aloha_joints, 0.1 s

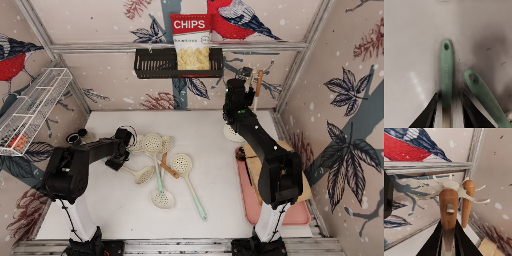R joints 15 105 92 4 45 4, 547 -291 346, 85 -52 -12, -52 -86 4, 19. L joints -8 110 65 -34 -23 -73, 373 315 15, 22 37 -90, 91 -41 5, 37. Camera -113 -56 874, 64 0 -77, -1 -100 0
[-0.144, 1.923, 1.133, -0.598, -0.395, -1.270, 0.39, 0.267, 1.841, 1.613, 0.067, 0.794, 0.069, 0.20]

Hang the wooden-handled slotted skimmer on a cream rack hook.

[-0.143, 1.925, 1.130, -0.602, -0.390, -1.271, 0.38, 0.268, 1.835, 1.611, 0.065, 0.789, 0.069, 0.00]
